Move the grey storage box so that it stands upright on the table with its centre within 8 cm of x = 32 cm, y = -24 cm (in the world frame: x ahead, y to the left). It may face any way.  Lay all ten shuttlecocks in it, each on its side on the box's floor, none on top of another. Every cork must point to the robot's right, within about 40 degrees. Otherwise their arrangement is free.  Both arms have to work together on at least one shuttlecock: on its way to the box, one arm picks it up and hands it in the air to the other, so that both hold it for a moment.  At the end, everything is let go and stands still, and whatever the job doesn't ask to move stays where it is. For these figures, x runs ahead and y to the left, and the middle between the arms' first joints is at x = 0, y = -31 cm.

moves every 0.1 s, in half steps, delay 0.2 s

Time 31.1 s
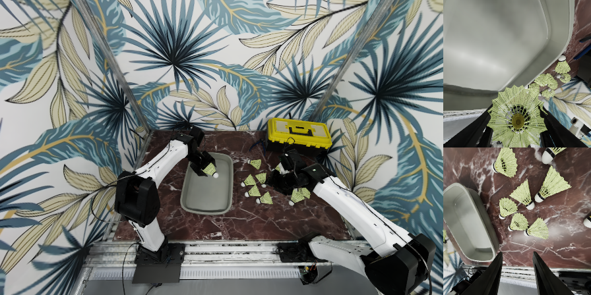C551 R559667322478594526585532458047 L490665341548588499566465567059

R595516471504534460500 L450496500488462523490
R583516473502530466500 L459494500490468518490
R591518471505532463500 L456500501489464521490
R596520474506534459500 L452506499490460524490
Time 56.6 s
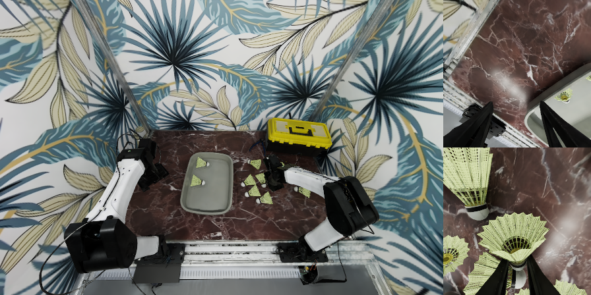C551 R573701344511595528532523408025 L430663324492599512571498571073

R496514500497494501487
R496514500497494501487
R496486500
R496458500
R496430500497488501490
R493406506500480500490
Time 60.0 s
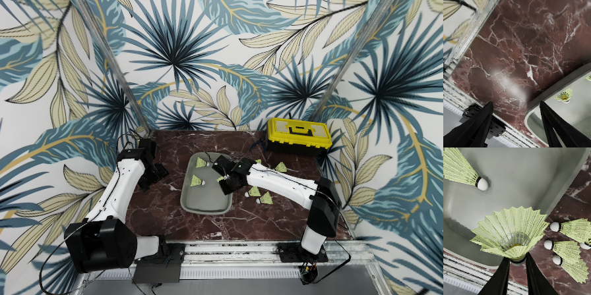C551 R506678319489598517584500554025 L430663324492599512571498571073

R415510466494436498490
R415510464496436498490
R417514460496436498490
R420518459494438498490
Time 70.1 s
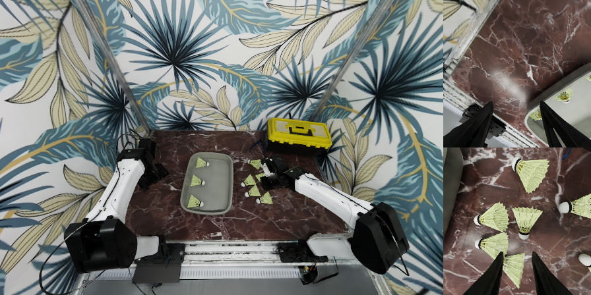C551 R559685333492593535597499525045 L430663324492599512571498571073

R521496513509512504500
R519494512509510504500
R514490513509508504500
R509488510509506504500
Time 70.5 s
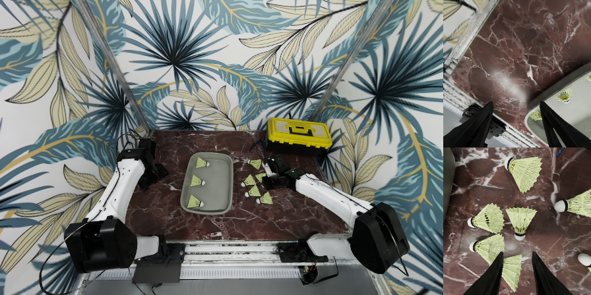C551 R561686334493593535598499521045 L430663324492599512571498571073

R505488509509504504500
R506488507507504503500
R506490507507504503500
R507490505507504503500
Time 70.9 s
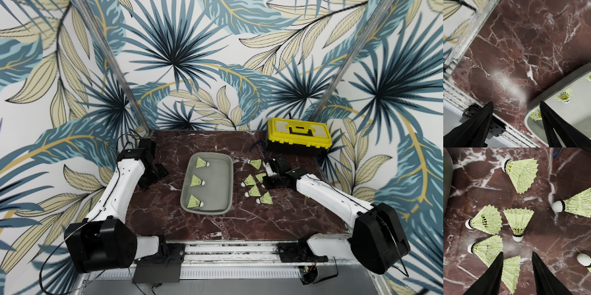C551 R561686334493593536598499521045 L430663324492599512571498571073

R507490505507504503500
R507490505507504503500
R506490507507504503500
R506490507507504503500
R504490506506504502500
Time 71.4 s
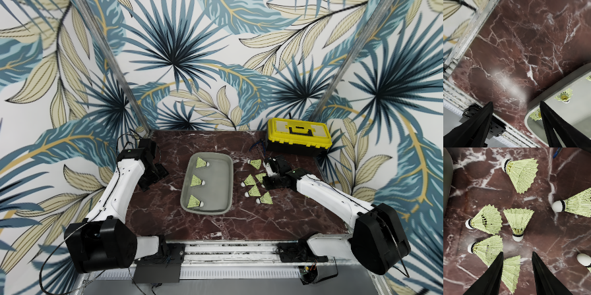C551 R561686334493593537598499521045 L430663324492599512571498571073

R504492506504504502500
R504494506
R504494506
R505494504
R505494504
R505494504
R505494504
R505494504
R502494505
R500494504
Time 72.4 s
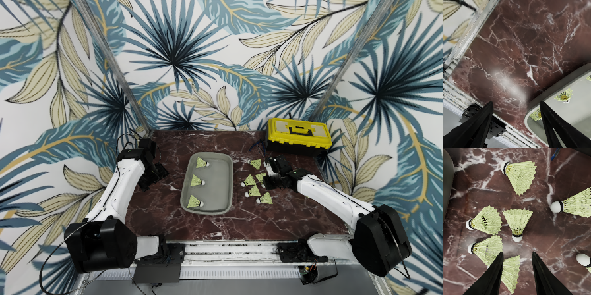C551 R562686335493592538598500520045 L430663324492599512571498571073

R501496503
hold
hold
hold
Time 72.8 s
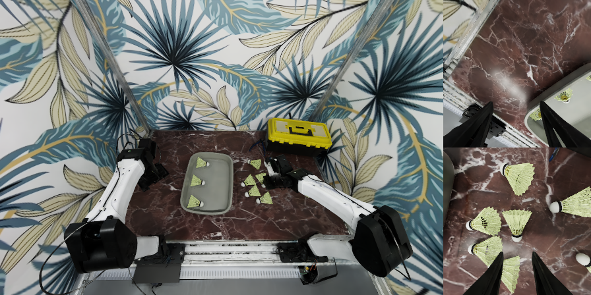C551 R562685335492592538598500519045 L430663324492599512571498571073

R499526506
R495556511
R495576513
R492584518
R492564525
R490548528506500501500
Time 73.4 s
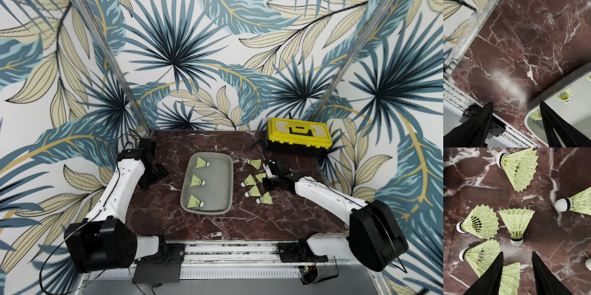C551 R562695335493593537598500519045 L430663324492599512571498571073

R491532527506500501500
R493530521
R497526516
R500526511
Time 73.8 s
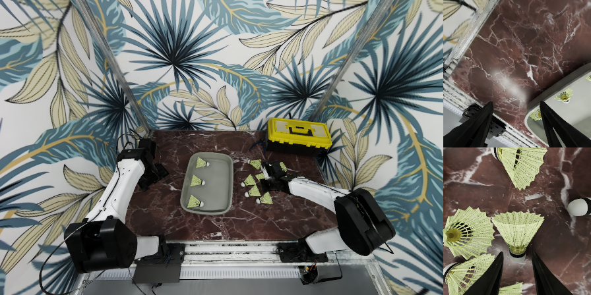C551 R560700338492592539598500519045 L430663324492599512571498571073

R501524507
R501524503
R502520501499500497467
R503518497497500497467
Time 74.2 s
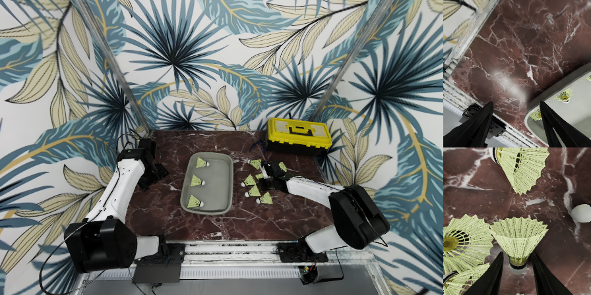C551 R560702340492591540598500519045 L430663324492599512571498571073

R503516497497500497482
R504516495497500497483
R504516495497500497483
R504516495497500497483
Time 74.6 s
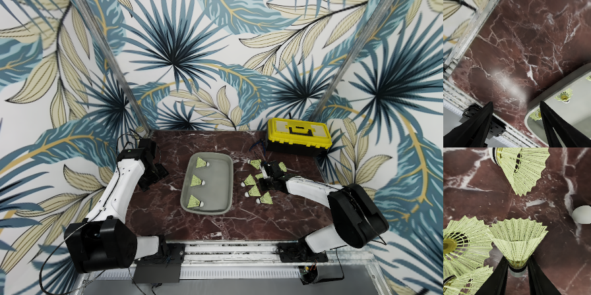C551 R560702341492591541598500519029 L430663324492599512571498571073

R504488495
R503460493
R503426493495492496490
R500396500497484497490
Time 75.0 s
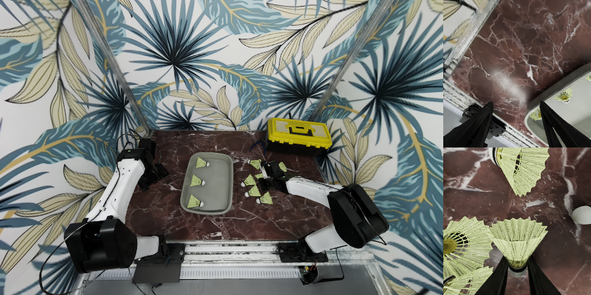C551 R560701340492591540598500518029 L430663324492599512571498571073

R482390501498468495490
R466402494492456492490
R442440488488450488490
R423468487488448488490
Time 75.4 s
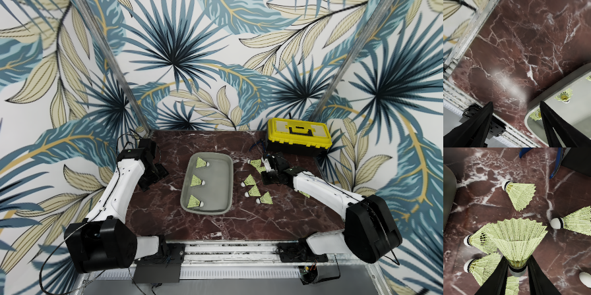C551 R558681344489589544596498528029 L430663324492599512571498571073

R422494484487452490490
R420512488487454490490
R418510498491454492490
R418506504494458493490
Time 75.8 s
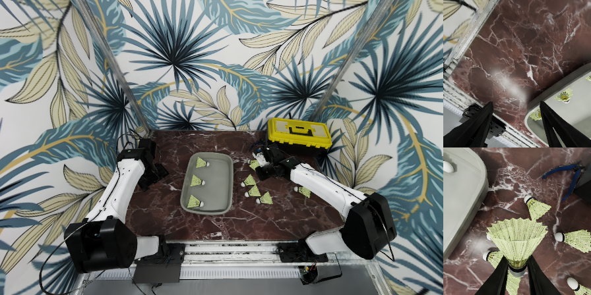C551 R548677343484591539589496546029 L430663324492599512571498571073

R413504506498456495490
R409506505498454495490
R415506505498458495490
R411508505498456495490
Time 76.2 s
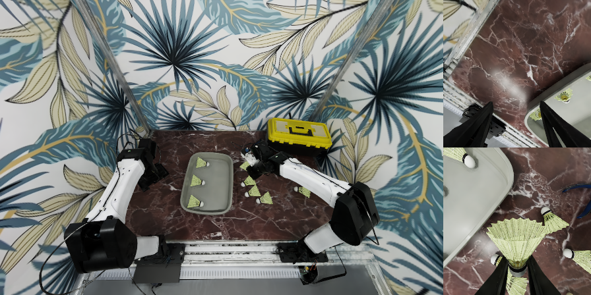C551 R534677346478591535577494564029 L430663324492599512571498571073

R409508505498454495490
R414510503497458497490
R410512501497456497490
R411512499496454494490
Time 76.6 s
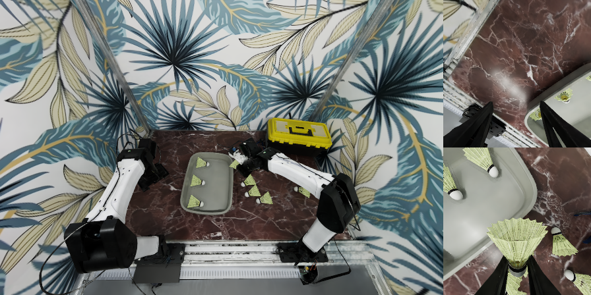C551 R522677348474591533566492575029 L430663324492599512571498571073

R416512499496456494490
R412516497498454495490
R411522495496454494490
R417524495495456496490
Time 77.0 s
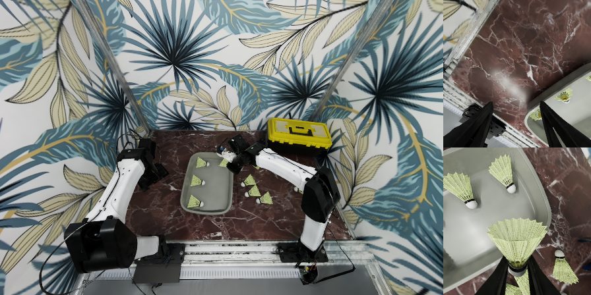C551 R509677351469591529549489586029 L430663324492599512571498571073

R418530493495456496490
R429534487495458496490
R436534488495462496490
R444534485495466496490
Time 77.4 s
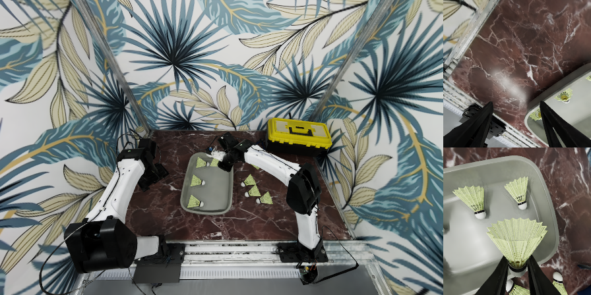C551 R498678353465590525535488593029 L430663324492599512571498571073

R460530483495474496490
R466530483495476496490
R470532483495478496490
R467532486494478498490
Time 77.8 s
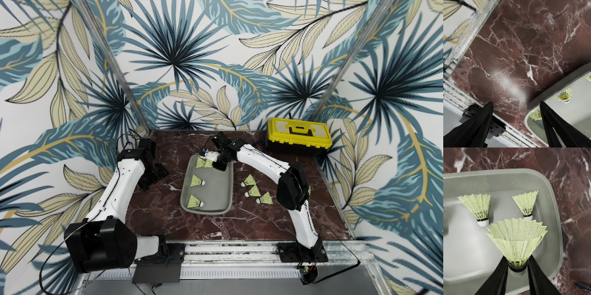C551 R493680353464590522525487596029 L430663324492599512571498571073

R470534483494480498490
R470534483494480498490
R471532481494480498490
R468530484494482498490
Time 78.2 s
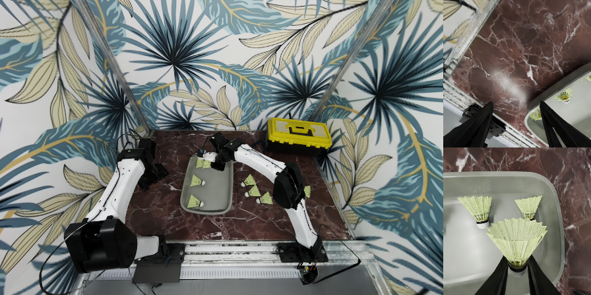C551 R490682354463591521520486597029 L430663324492599512571498571073

R473530482494484499490
R480528481492486499490
R484526480492488499490
R486524481493488497490
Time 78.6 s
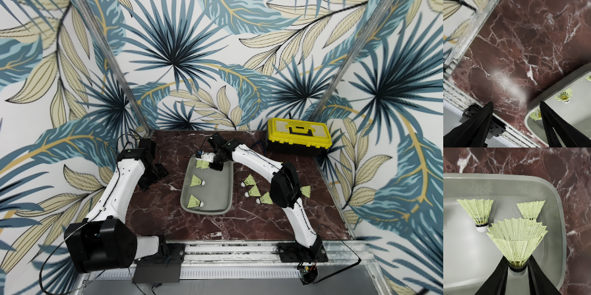C551 R488683354462590520516486598029 L430663324492599512571498571073

R486524481493490497490
R486524481493490497490
R486524481493490497490
R486524481494490498490
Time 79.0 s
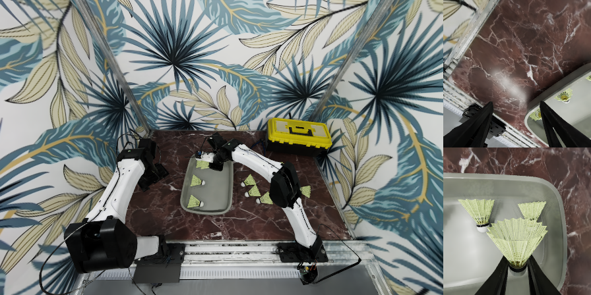C551 R488683354462590519516486598029 L430663324492599512571498571073

R486524483494490499490
R488524482492492499490
R486524481492492499490
R486524481494492498490
R488524482494492498490
R488524482494492498490
R488524482493492497490
R488524482493492497490
R487524484494492498490
R487524484494492499490
R487524484494492499490
R487524484494492499490
R487524484494492498490
R487524484494492498490
R487524484494492498490
R489522485494492498490
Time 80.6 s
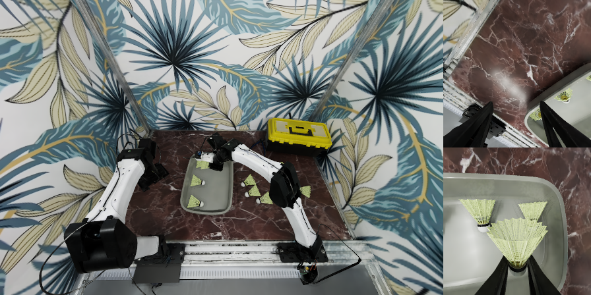C551 R488684353462591519515486598029 L430663324492599512571498571073

R490520487494492499490
R490520487494494499490
R490518487494494498490
R491520490494494498490
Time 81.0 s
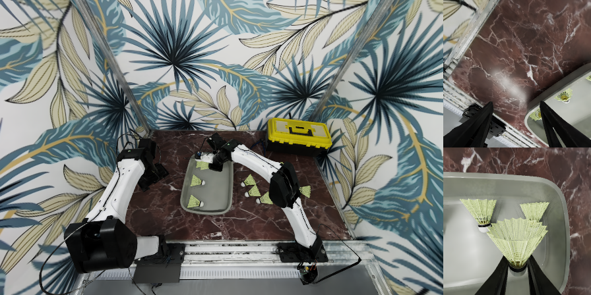C551 R488684353462591518514487598029 L430663324492599512571498571073

R491518490496494498490
R492516488496494498490
R492514488496494498490
R492514488496494498490
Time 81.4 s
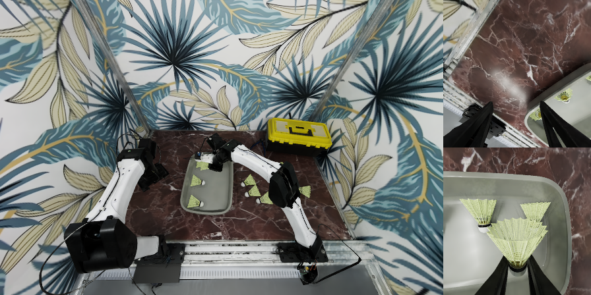C551 R487685353462591518514487598029 L430663324492599512571498571073

R487540486496496500490
R481566483494496499490
R480582481494496499490
R479582482496498500490
R481572488
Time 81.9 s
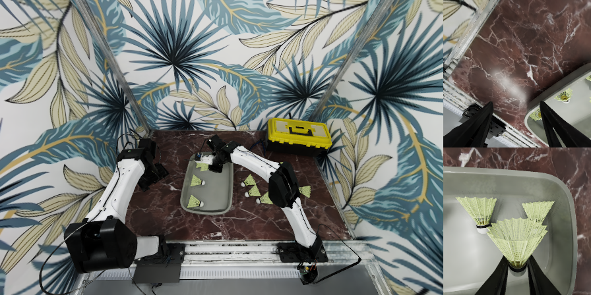C551 R487691352462591517513487598029 L430663324492599512571498571073

R483558493
R484544496
R487540495
R491538492
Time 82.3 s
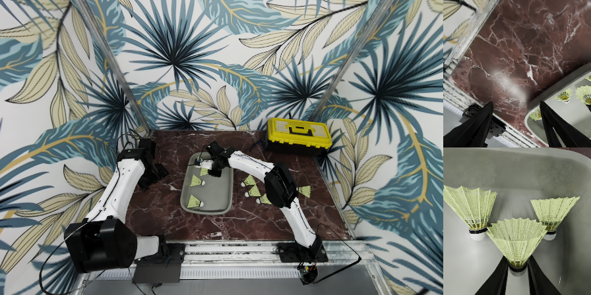C551 R486697351462591517513487598029 L430663324492599512571498571073

R493538491494498499490
R495534487494498498514
R495532487494498498511
R495528487494498499509
